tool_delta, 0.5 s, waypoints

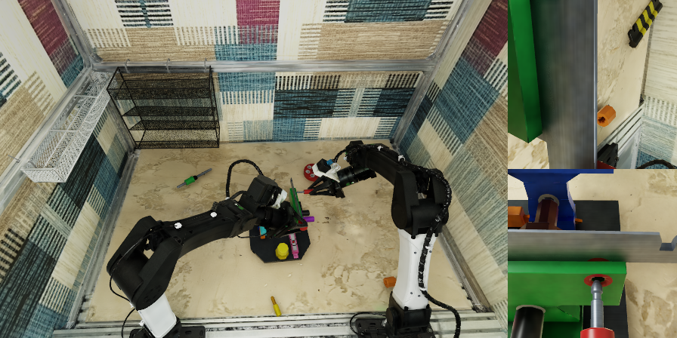R 186 751 554, -87 49 -9, -10 1 99, 14. L 126 721 405, 84 54 7, 54 -84 6, 23. Camera 872, -1 76 65, 100 1 0

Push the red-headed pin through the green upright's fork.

R501501505500500500486 L500500500500500500495
